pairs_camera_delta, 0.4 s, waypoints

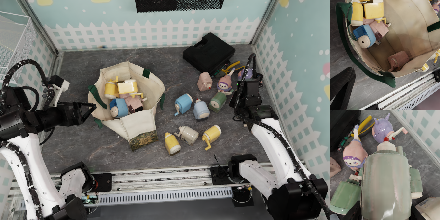R 325 -49 835, 31 -27 91, 90 38 -20, 52. L -268 -10 665, 55 -29 79, 82 2 -57, 94. Camera 873, 0 -49 -87

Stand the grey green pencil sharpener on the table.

R: position x=-12 y=+37 z=+66 rotation rx=-4.0 ry=-3.2 rz=-4.0 grip=-40 | L: position x=-10 y=-16 z=+0 rotation rx=+5.4 ry=-2.5 rz=+1.8 grip=+1
